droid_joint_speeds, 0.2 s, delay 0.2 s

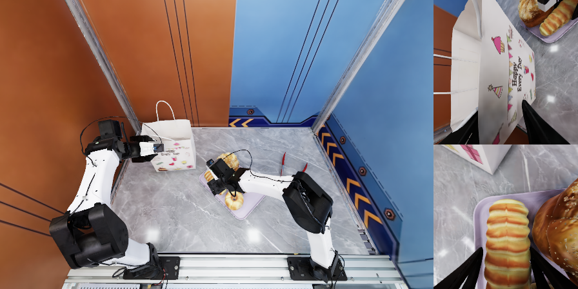R joints 50 121 81 -20 5 10, 340 66 30, 40 32 -86, 62 -78 0, 73. L joints 18 89 81 -47 37 102, 397 332 236, 63 -42 -66, -74 -7 -66, 53. Camera -54 60 793, 64 1 -76, 1 -100 0

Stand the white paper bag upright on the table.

[0.00, -0.01, -0.01, 0.01, -0.02, -0.03, 0.33, 0.19, -0.55, -0.62, -0.13, 0.08, 0.22, 0.85]
